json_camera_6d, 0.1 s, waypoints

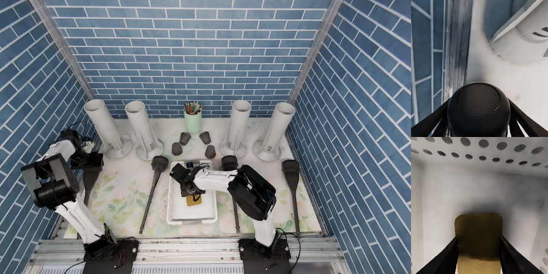R -63 256 907, -6 39 92, 98 -13 12, 59. L -568 142 937, -9 45 89, 99 -9 14, 86. Camera 881, 1 -64 -77
{"right": {"position": [-0.063, 0.256, 0.907], "rotation": [-0.163, -0.914, 0.372, 0.985, -0.126, 0.122], "gripper": 0.059}, "left": {"position": [-0.568, 0.142, 0.937], "rotation": [-0.148, -0.888, 0.436, 0.985, -0.094, 0.143], "gripper": 0.086}}

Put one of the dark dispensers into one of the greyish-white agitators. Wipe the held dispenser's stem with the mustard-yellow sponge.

{"right": {"position": [-0.063, 0.257, 0.906], "rotation": [-0.154, -0.912, 0.380, 0.986, -0.119, 0.115], "gripper": 0.018}, "left": {"position": [-0.547, 0.077, 0.874], "rotation": [-0.121, -0.936, 0.330, 0.989, -0.085, 0.122], "gripper": 0.046}}
